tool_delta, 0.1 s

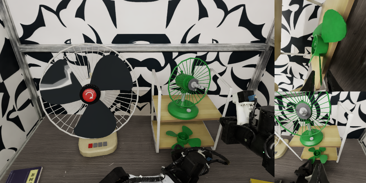R 277 381 444, -17 31 93, 99 8 15, 0. L 180 618 534, 7 24 97, 28 93 -25, 22. Camera 671, 0 52 85, 100 0 0

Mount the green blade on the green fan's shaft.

R500500500500500500540 L500500500500500500478
